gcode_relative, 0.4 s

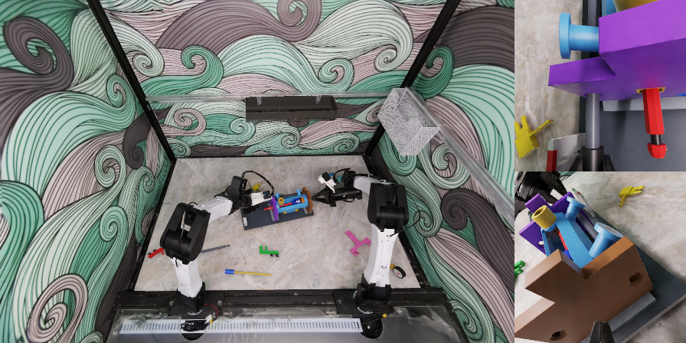R 408 -190 71, 5 93 -36, 86 -22 -46, 0. L 397 68 64, 39 -58 -72, -92 -20 -34, 15. Camera -114 61 905, 64 1 -77, -1 -100 -2

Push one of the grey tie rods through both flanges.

T1 G91 G1 X0.2 Y1.4 Z0.2 A0.2 B-0.2 C0.0 S0.0
T2 G91 G1 X0.0 Y0.0 Z0.0 A0.0 B0.0 C0.0 S0.0
